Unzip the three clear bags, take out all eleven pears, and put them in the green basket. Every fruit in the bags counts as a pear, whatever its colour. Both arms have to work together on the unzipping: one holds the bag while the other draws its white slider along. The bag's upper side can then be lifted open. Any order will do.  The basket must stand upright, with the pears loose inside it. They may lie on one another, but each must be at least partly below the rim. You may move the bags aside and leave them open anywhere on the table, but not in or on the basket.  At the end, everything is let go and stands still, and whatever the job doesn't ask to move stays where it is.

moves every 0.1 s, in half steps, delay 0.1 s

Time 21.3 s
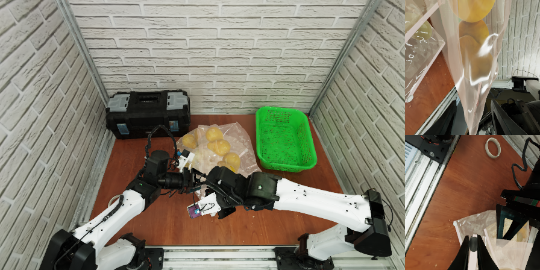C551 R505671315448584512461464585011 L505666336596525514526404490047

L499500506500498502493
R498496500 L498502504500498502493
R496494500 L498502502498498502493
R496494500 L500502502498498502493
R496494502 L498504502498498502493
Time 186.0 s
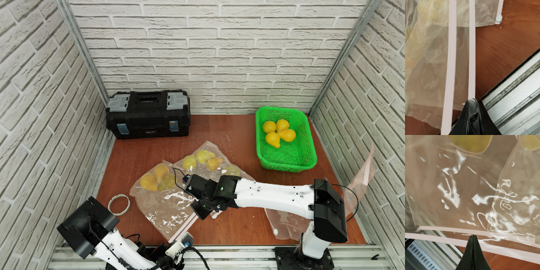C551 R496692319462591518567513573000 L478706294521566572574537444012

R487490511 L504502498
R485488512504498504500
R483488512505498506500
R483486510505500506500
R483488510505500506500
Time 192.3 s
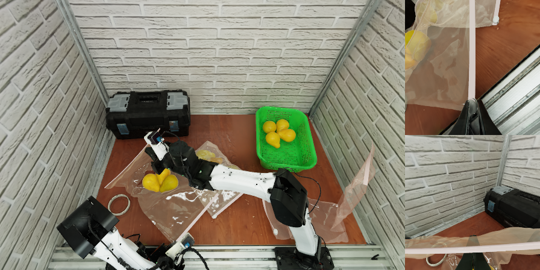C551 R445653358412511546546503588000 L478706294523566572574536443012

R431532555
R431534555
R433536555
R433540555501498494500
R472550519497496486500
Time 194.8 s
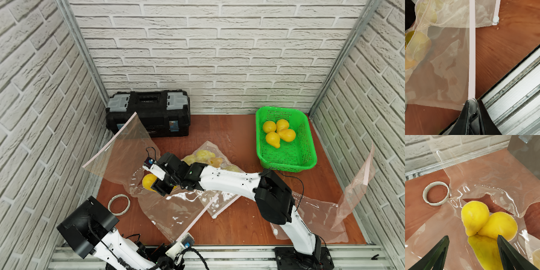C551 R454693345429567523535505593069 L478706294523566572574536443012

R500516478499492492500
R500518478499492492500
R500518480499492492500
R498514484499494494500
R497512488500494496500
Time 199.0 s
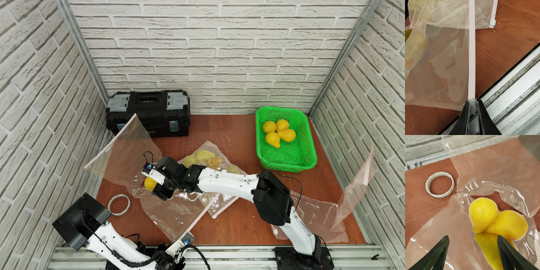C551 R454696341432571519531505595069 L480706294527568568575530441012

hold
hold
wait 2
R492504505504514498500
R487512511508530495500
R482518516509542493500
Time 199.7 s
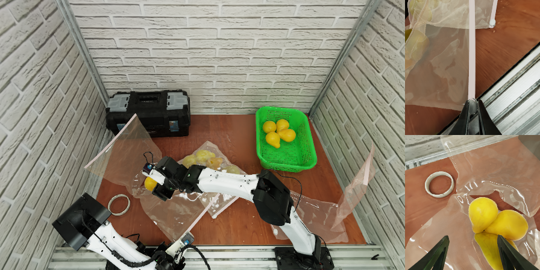C551 R454696342433571523535504593069 L480706294527568568575529441012

R476526517511550491500
R482538518511554489500
R494546521510556485500
R495556531507544485500
R490564539505532487500
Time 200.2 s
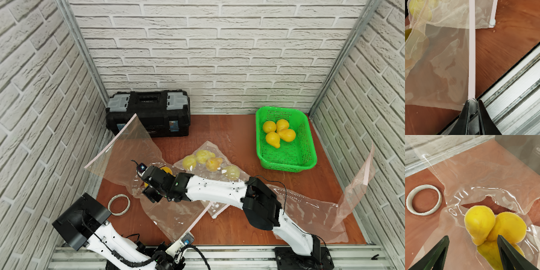C551 R447699344443569544558497581069 L480706294527568568575529441012

R492566541503520490500
R496566535501512490500
R497560528499508492500
R493550531501506494500
R496538523501506494500
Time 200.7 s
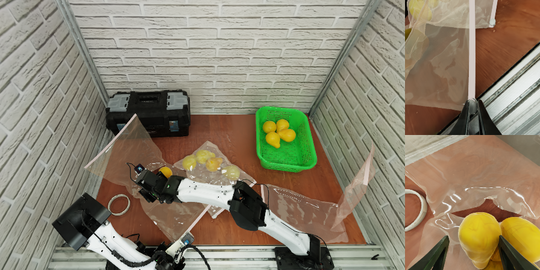C551 R443707349447570547563496578069 L480706294527569568575529441012

R501532514501504494500
R507526505499504492495
R509522505499504492495
R506522503499502492492
R506524503499502492495
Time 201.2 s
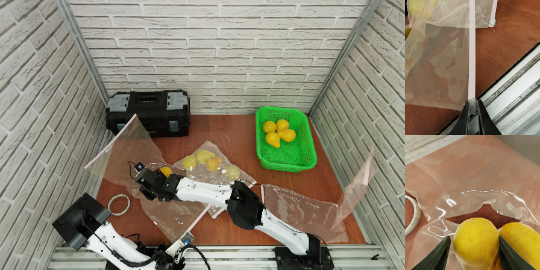C551 R442709351447570548564496577063 L480706294527569568575529441012

R508524503499502492500
R508520501499502494500
R508512499
R506510499
R506510499
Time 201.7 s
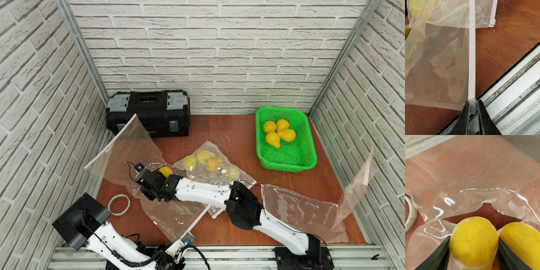C551 R442710351448571549564494576060 L480706294527569568575529441012

R504510500
R504508500500500498495
R504506500500500498495
R502506500500500498492
R502506498500500498492
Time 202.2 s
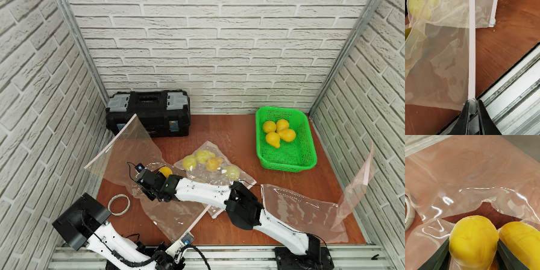C551 R443711351449571549565494576054 L480706294527569568575529441012

R502506500500500498492
R502506500500500498492
R502506500500500498492
R502506498500500500492
R502506500500500500492
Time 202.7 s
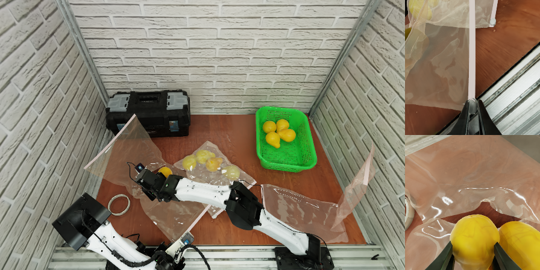C551 R443711352449571549565493576043 L479706294526569568575529441012

R502504500500500500492
R502504498498498500492
R500504496498498500495
R500504496498498498495
R507460493498498498506
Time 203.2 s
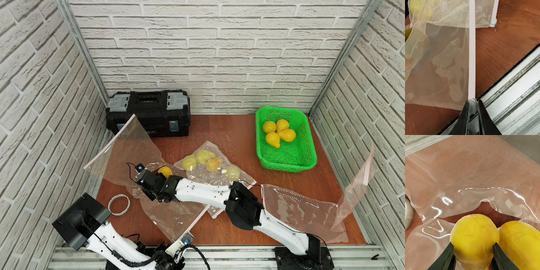C551 R443711352449570550565493575042 L479706294526569568575530441012

R515416490
R521374490
R525334489
R514340495501498508500
R504358500503500514500
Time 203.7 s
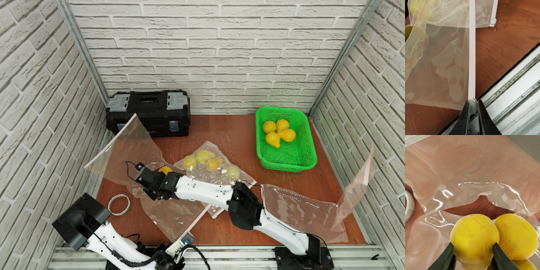C551 R446706350454575547564491576042 L479706294526569568575530441012

R500392502505500514500
R496412504505500514500
R492414505506500516500
R489412507506500517500
R487414507508500517500
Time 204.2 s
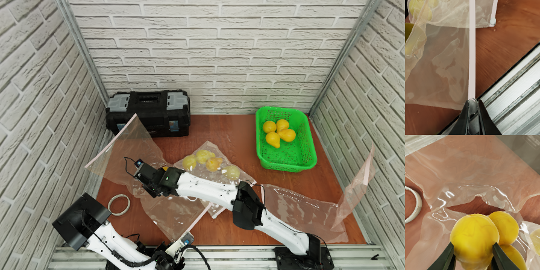C551 R448700349455576547564491576042 L479706294526569568575530441012

R489426507506500517500
R492452505505500512500
R494484503
R494514503
R496526500
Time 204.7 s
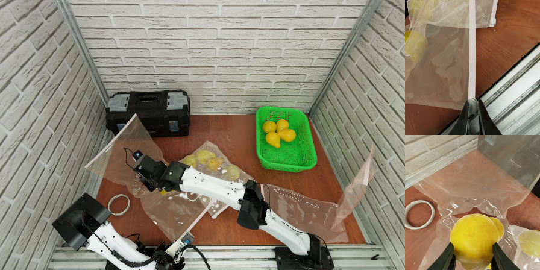C551 R446687350449570549565494576042 L479706294526569568575530441012

R496526500
R496526500
R498526500
R500526500
R500526500
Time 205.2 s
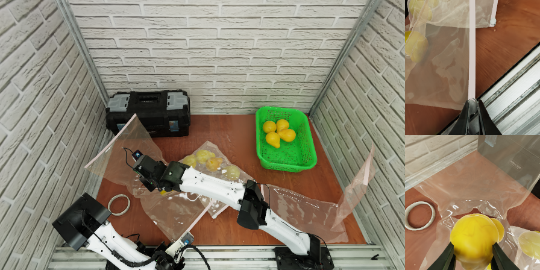C551 R446687350448570549565494576042 L479706294526569568575530441012

R502522500
R502516498
R502506500
hold
hold
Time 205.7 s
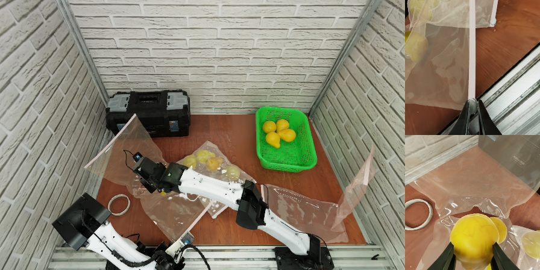C551 R446690350450571549565494576041 L479706294526569568575530441012

hold
R529466505498508500500
R558432512496514500500
R582418518494518501500
R595394522494520505500
R593384523497520508500
R591402521499518510500
R594432516497518506500
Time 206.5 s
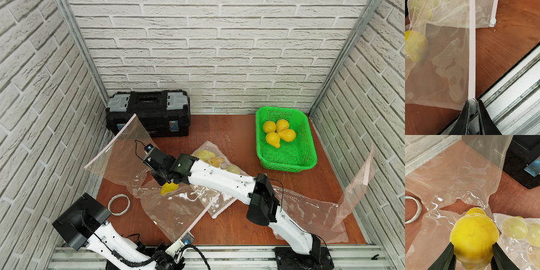C551 R461681355456574551572495569041 L479706294526569568575530441012

R596454516496518504500
R589454521497518508500
R587452523499518512500
R583448524499516514500
R583448522499514514500
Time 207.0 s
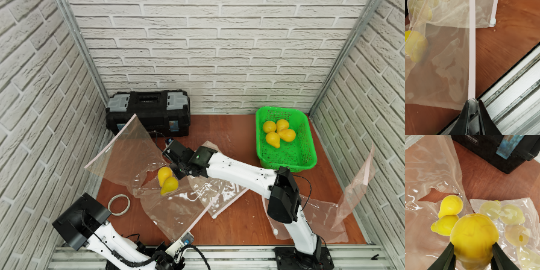C551 R480682360466578552579494561041 L479706294526569568575530441012

R579450522499514514500
R578454518499514514500
R580458518499512514500
R582460516497512512500
R580460518497512512500
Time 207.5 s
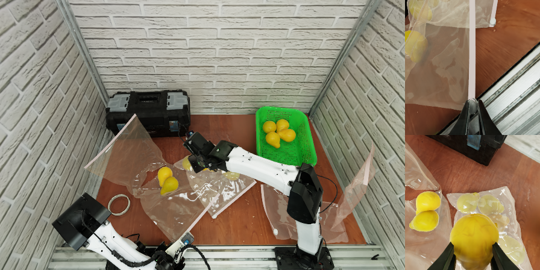C551 R498680365470579553585497553041 L479706294526569568575530441012

R580462518499512512500
R582466516499510510500
R582468514499510510500
R580466514499508510500
R580466514499508508500
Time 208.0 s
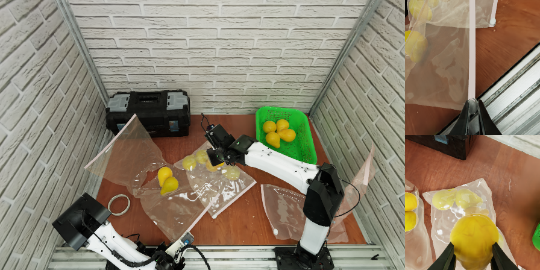C551 R515679371475580554590500543041 L480706294526569568575529441012

R578468512499508508500
R580470512499508506500
R581474510499508506500
R581474510499506506500
R583474507499506506500
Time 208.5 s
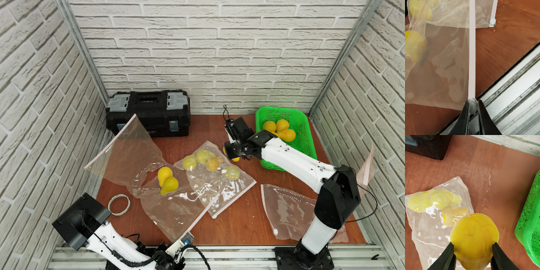C551 R531678376479581555594501535041 L480706294526569568575529441012

R581474508499506506500
R579476508498506504500
R579478508496506504500
R581480506496506504500
R581482502494506503500
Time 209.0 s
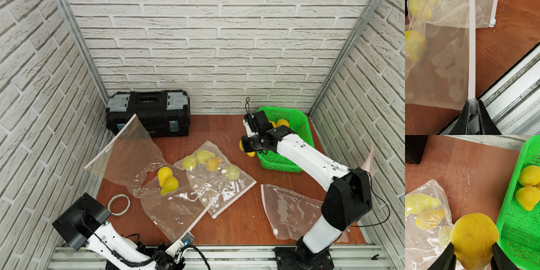C551 R550678383484582555597503524041 L480706294526569568575529441012

R580480500494504503500
R578478500494504503500
R579476502496504504500
R577472504498506504500
R575470508498504504500
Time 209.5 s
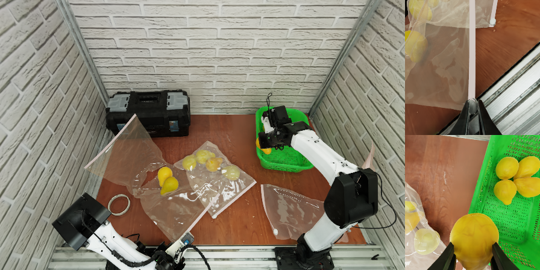C551 R569679387490584553599503515041 L480706294526569568575529441012

R571468511498504504500
R572470515498504504500
R572482515496506504500
R570490513494506505500
R572492513492506505500
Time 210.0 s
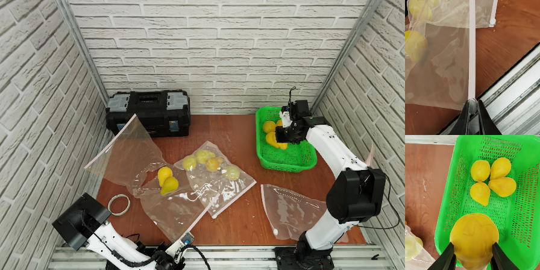C551 R587677392494585553600503505041 L480706294526569568575529441012

R570490515494506505500
R570490515494506505500
R562508516494504505500
R554524520494502505500
R546534521494502505500
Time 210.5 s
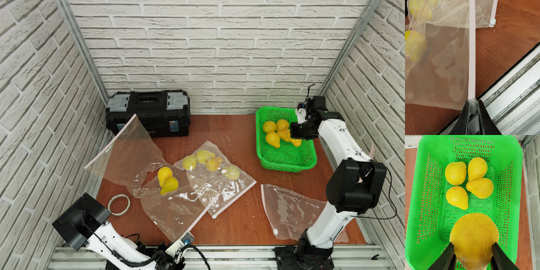C551 R604680397498587550600504497041 L480706294526569568575529441012

R527546527
R509550531504496504500
R498550534508494503500
R494540523506494503500
R492538519506496503500
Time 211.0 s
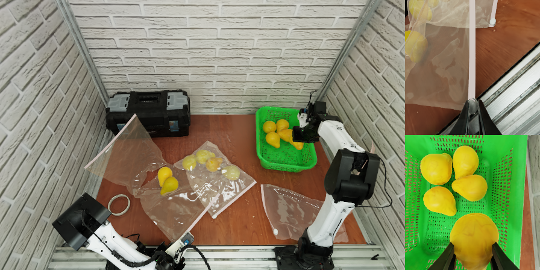C551 R609692401499588547600504495041 L480706294526569568575529441012

R492530517506496503500
R492530515504496504500
R493524513504496504500
R491522507
R490516503
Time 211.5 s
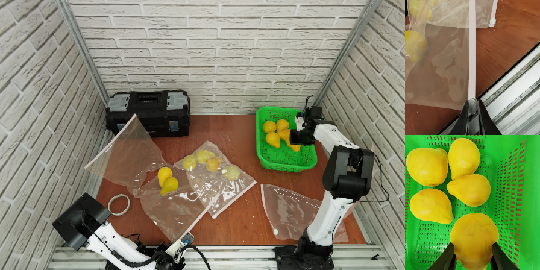C551 R610699403499587549600503495041 L480706294526569568575529441012

R490514503
R490516501
R490518501
R490518499
R490514499
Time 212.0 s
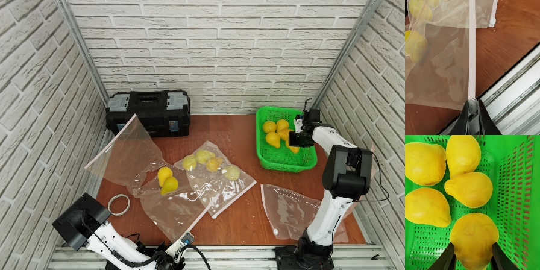C551 R610702403499587549600503496041 L480706294526569568575529441012

R490506499
R490502499
R490500499
R490500497
R490500497499498506500
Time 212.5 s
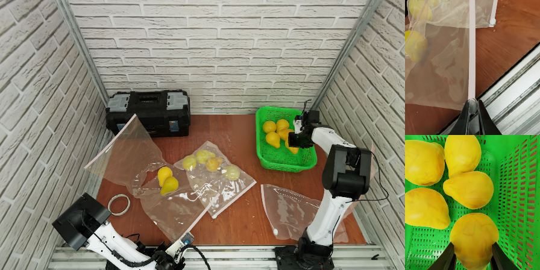C551 R609703404499587550600504496041 L480706294526569568575529441012

R492500497
R494500497
R496500496
R498500496
R500500496
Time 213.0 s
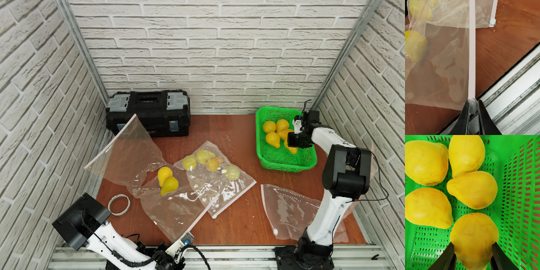C551 R608703404497586550600506497041 L480706294526569568575529441012

hold
hold
hold
hold
hold
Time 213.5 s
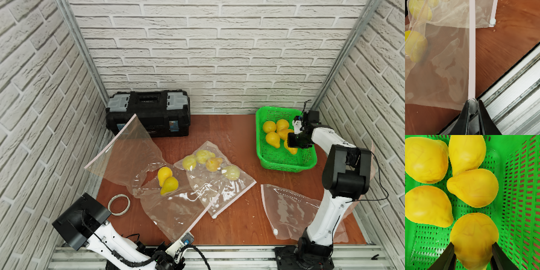C551 R608704403496587549600506497041 L480706294526569568575529441012

hold
R500496502502500498527
R500496502502500498527
R500496502502500498516
hold
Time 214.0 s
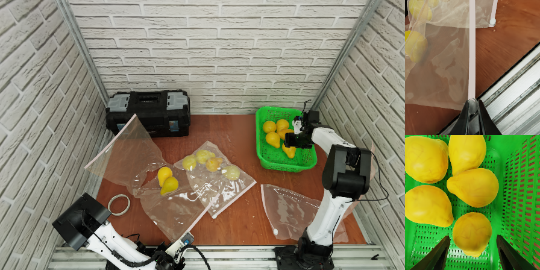C551 R608704403496587549600506497067 L480706294526569568575529441012

hold
hold
R499450488
R497404472
R495364454
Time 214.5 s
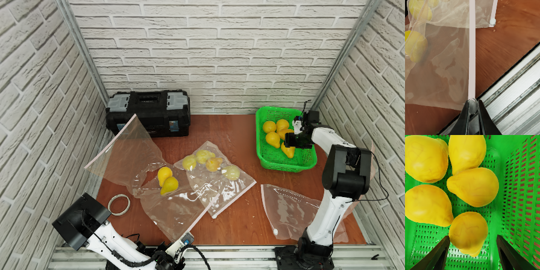C551 R608702401496588547600506497067 L480706294526569568575529441012

R492334446
R463354437502488500500
R434392428496478500500
R411446433488468501500
R404478444488462499500
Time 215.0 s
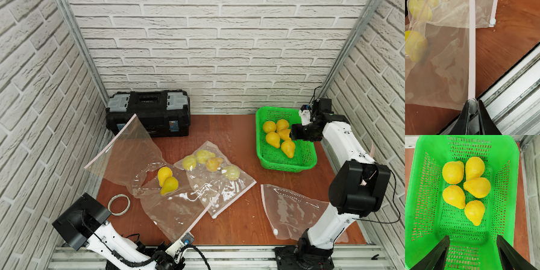C551 R600676392494586551600505504067 L480706294526569568575529441012

R409492455490462499500
R411496459492462501500
R409496459494462501500
R409494461496464500500
R409494461496464500500
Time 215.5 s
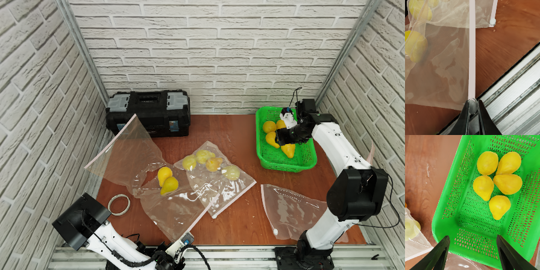C551 R582676386483588544596505527067 L480706294526569568575529441012

R412492463496464502500
R414494463496464502500
R414494463496464502500
R412494463496464500500
R412492463496464500500
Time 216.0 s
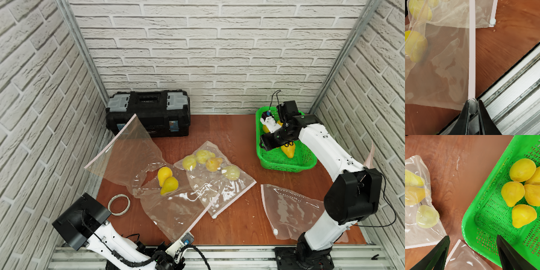C551 R565676381474589538588505548067 L480706294526569568575529441012

R412492465496464500500
R412490469498464502500
R413490473498464502500
R413496475496464502500
R411500475494462501500
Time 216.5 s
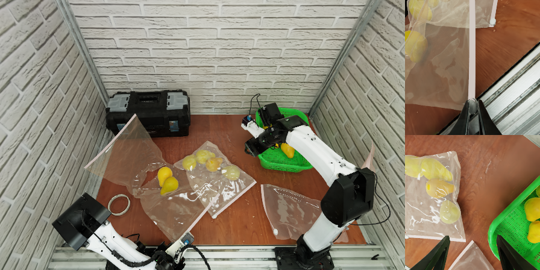C551 R547675374467589531575505566067 L480706294526569568575529441012

R411502473494464501500
R411500471494462501500
R412500469494462501500
R413500471494464501500
R413502471492464501500
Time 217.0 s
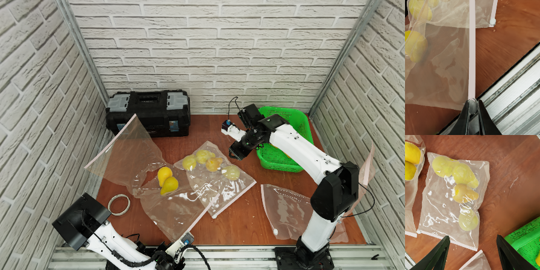C551 R530675370461589522558506581067 L480706294526569568575529441012

R412504469492462499500
R414504469492462499500
R416508465492460499500
R418510462492458499500
R418516462492458499500
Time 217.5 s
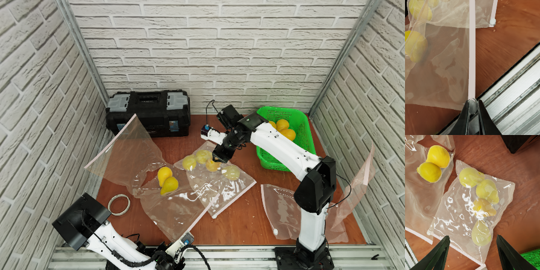C551 R512675365457590511538507592067 L480706294526569568575529441012

R418520462492460499500
R420524462492464497500
R422530462492468497500
R424536464492472499500
R428542463492474499500
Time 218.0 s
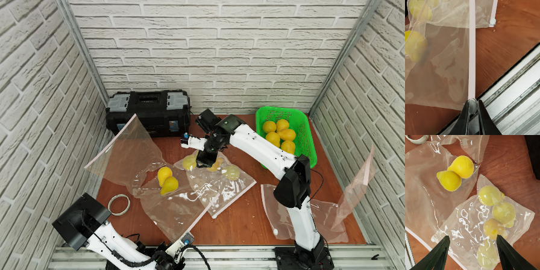C551 R495679360456590501518507598067 L480706294526569568575529441012

R432544467492476499500
R439542470492478499500
R449540473492480499500
R461534476492482497500
R472530479494484497500
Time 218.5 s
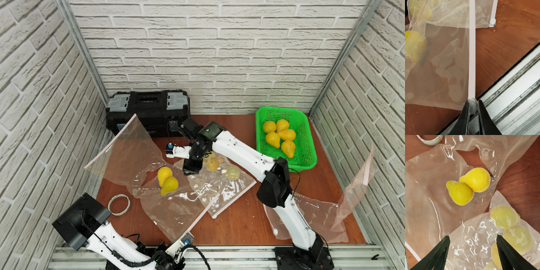C551 R483686357457590495506509599067 L480706294526569568575529441012

R482522482494488499500
R488520479492490499500
R488518481492490499500
R484522484494490499500
R482524482494490497500
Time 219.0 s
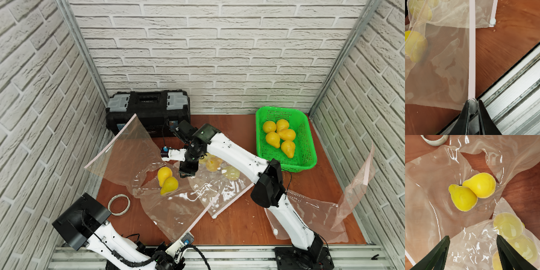C551 R480688356457590493502509600067 L480706294526569568575529441012

R484524482492490497500
R486522481494490499500
R492520483492492497500
R498516482492492497500
R498514484492494497500
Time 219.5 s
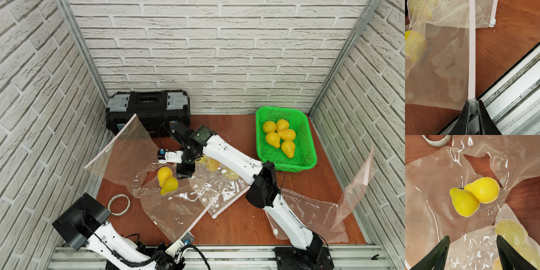C551 R477690355457590492499509600067 L480706294526569568575529441012

R502514484492494497500
R501514486494494497500
R501514486494494499500
R501512488494496499500
R501508490
